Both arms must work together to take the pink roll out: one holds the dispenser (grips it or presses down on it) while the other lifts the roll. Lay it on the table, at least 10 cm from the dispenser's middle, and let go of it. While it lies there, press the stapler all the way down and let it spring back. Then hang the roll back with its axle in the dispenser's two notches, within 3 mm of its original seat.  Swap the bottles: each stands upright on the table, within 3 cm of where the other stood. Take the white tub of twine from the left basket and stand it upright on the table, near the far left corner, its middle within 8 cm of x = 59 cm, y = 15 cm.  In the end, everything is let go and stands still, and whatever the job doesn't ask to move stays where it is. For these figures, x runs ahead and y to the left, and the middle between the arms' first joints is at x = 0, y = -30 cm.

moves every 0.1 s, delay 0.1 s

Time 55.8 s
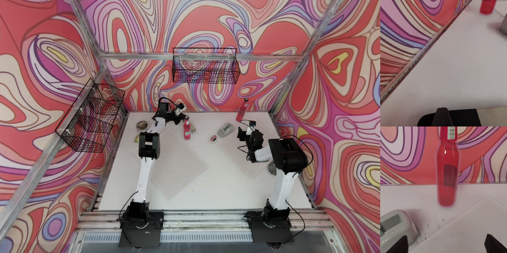C550 R593699411502521598600499499078 L497709441581542541544504410000

L499522495493499502500
L500517495494499502500
L500512495495499501500
L500509496495500501500
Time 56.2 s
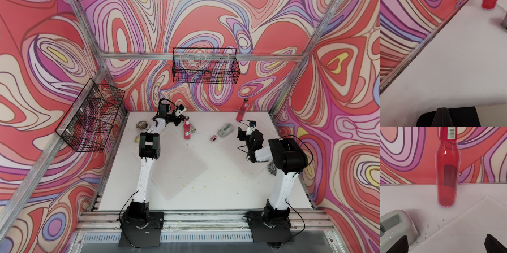C550 R593699411502521598600499499078 L496711441580543541545503411000

L500509496496500501500
L500509496496500501500
L500509496496500501500
L500509496496500501500
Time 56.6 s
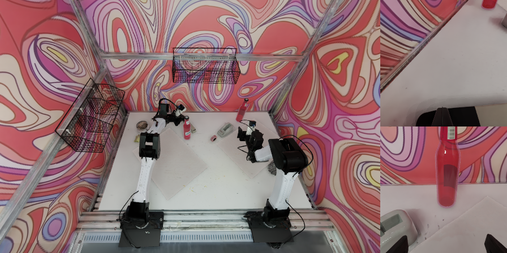C550 R593699411502521598600499499078 L496711441580543541545502411000

L500508496496500501500
L500508496497500501500
L500509497497500500500
L500509497
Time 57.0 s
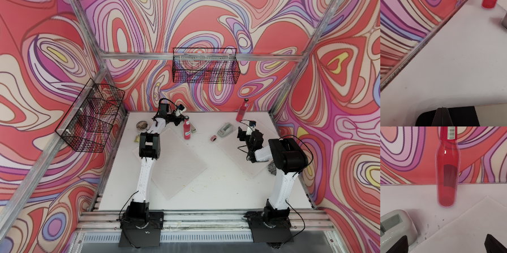C550 R593699411502521598600499499078 L496711441580544541545501411000

L500509497
L500508497
L501502496
L501495496
L501486496
L501477496
L501468496
L502459497
L502455499
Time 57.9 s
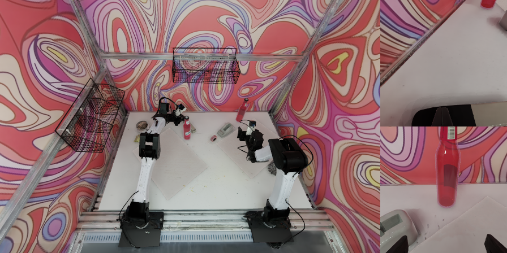C550 R593699411502521598600499499078 L496710440580547539545497411000

L502452500503500500500
L502455502505500499500
L501460504507500499500
L500463506508500498500
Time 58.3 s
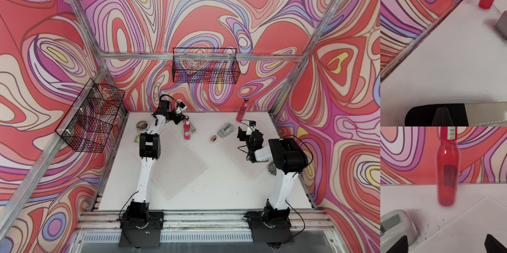C550 R593699411502521598600499499078 L497708438579550536545492411000

L500462507509500498500
L500460509510500498500
L500460509511500498500
L500461509511500498500
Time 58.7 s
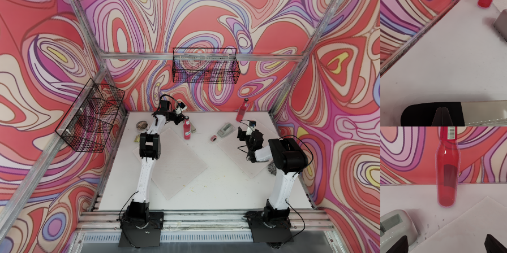C550 R593699411502521598600499499078 L497707438579551535546491411000

L500466509510500498500
L499469509510500498500
L499473508509500499500
L500475507508501498500
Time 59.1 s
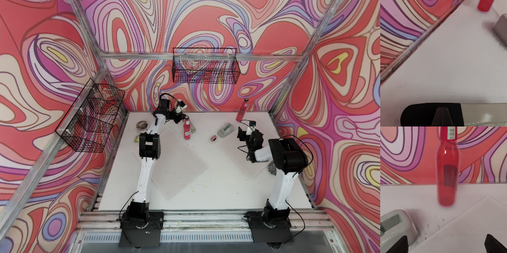C550 R593699411502521598600499499078 L497705439578550537546494412000

L500476505508501498500
L501478504507501498500
L502485501504502499500
L502495499
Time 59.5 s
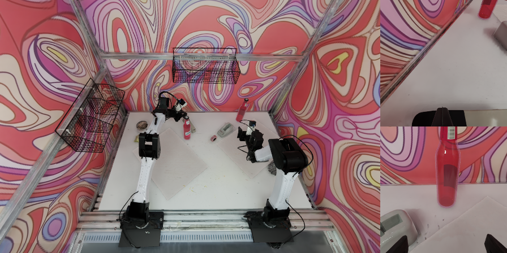C550 R593699411502521598600499499078 L497698440579546541546500411000

L501505497
L501516496496501499500
L501521495495501500500
L500518496495501500500
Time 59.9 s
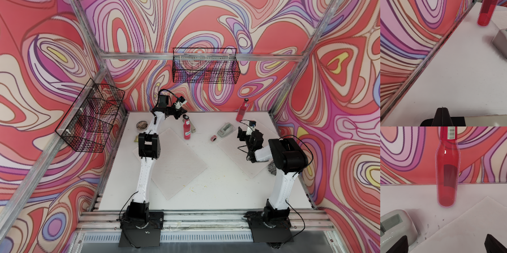C550 R593699411502521598600499499078 L497697440579546540546500411000

L500506499
L500503500
L501507500
L500511500
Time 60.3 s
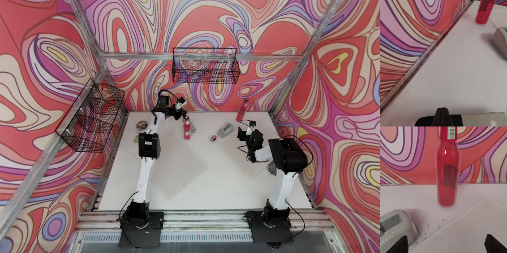C550 R593699411502521598600499499078 L498696440580545540545499411000

L500510500
L499506500
hold
L500497501
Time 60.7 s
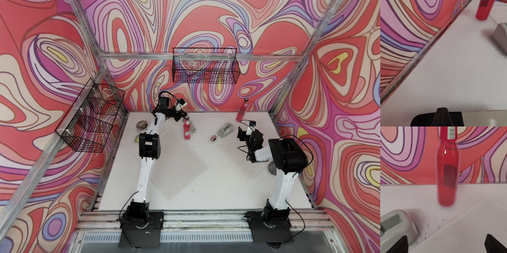C550 R593699411502521598600499499078 L498699440580547539545498411000

L500496501
hold
hold
hold
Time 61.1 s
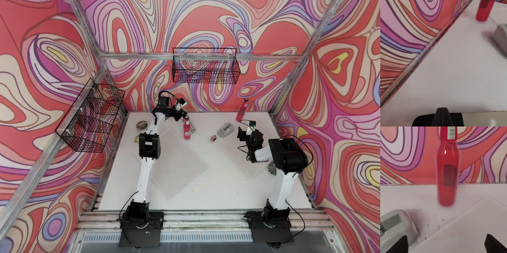C550 R593699411502521598600499499078 L498698440580546539545498411000

L494502494500498500514
L488502489501496500506
L472499476502490499505
L458477475509485499500
L446471471512480499505
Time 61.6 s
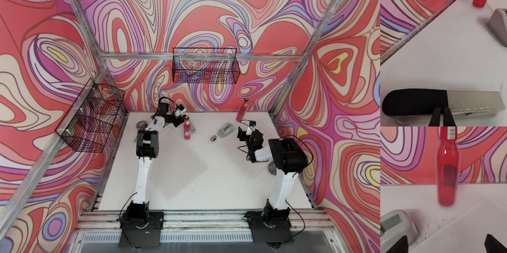C550 R593699411502521598600499499078 L491709426577550538550488414005

L443468476516479499505
L458467473517481499507
L474467469516484499505
L498468462515489499507
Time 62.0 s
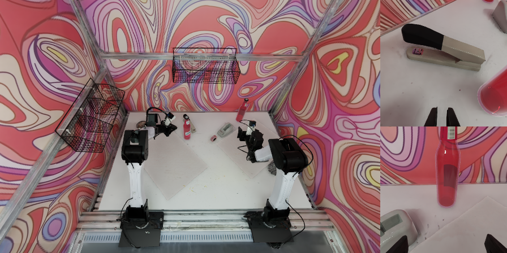C550 R593699411502521598600499499078 L478709413570548552563491423012

L517468457514494499505
L529469455514496499507
L536471454513498498505
L542473463512498498507
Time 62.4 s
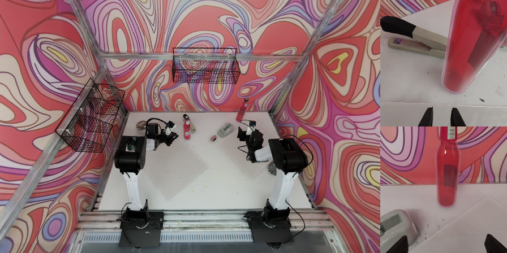C550 R593699411502521598600499499078 L486707394570545555564494423021

L545474472511498497505
L554475488511498497507
L559477497510498496500
L562479510509496496507
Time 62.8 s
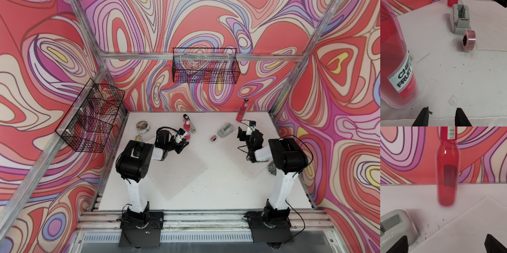C550 R593699411502521598600499499078 L508704384575541552558498419030

L562484520507495496500
L559488528505493496506
L555490529504492496500
L541490525504491496500
